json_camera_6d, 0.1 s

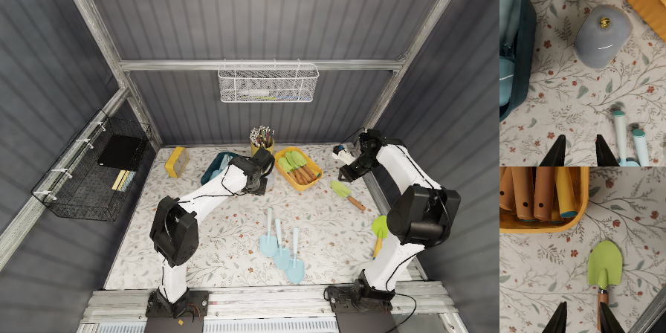R 402 46 811, -13 44 89, 87 -37 31, 34. L 17 91 775, 9 32 94, 97 18 -15, 31. Camera 799, -1 -63 -78
{"right": {"position": [0.402, 0.046, 0.811], "rotation": [-0.469, -0.818, 0.333, 0.873, -0.374, 0.312], "gripper": 0.034}, "left": {"position": [0.017, 0.091, 0.775], "rotation": [0.215, -0.931, 0.297, 0.972, 0.175, -0.154], "gripper": 0.031}}

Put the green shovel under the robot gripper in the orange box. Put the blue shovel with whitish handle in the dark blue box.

{"right": {"position": [0.427, 0.065, 0.804], "rotation": [-0.465, -0.822, 0.329, 0.876, -0.373, 0.306], "gripper": 0.034}, "left": {"position": [0.033, 0.120, 0.763], "rotation": [0.114, -0.954, 0.277, 0.993, 0.098, -0.072], "gripper": 0.032}}
